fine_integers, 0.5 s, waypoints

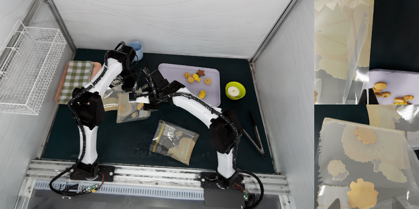R 315 93 143, 11 59 -80, 96 14 23, 55. L 405 141 126, 1 -26 -96, 100 6 0, 2. Camera -117 14 961, 47 1 -88, 6 -100 2
31468,9291,14307,-17122,-21265,-7971,5544,40484,14090,12594,20158,21352,-2756,209

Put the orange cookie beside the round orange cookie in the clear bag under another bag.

32259,3469,19477,-17194,-21364,-7790,5664,40471,14049,12618,20149,21422,-2755,0
